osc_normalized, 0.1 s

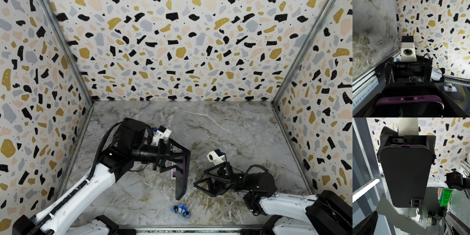R 128 -34 272, -5 96 27, -2 27 -96, 92. L 190 34 298, 2 -96 -28, 2 -28 96, 74. Camera -138 62 889, 65 -1 -76, 0 -100 1

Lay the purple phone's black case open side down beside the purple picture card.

[0.002, 0.020, 0.004, 0.000, 0.000, 0.000, -1.00, 0.000, 0.000, 0.000, 0.000, 0.000, 0.000, -0.37]
